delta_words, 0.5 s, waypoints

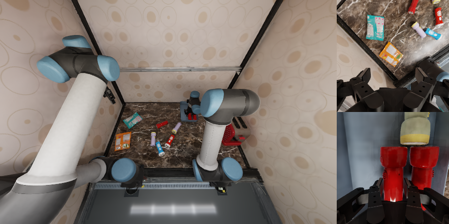R 225 851 664, 0 100 0, 100 0 -5, 38. L -343 416 444, 0 100 0, 77 0 -64, 85. Camera 884, 0 77 64, 100 0 0

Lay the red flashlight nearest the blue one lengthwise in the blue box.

R up 47 near 2 open 5 L right 0
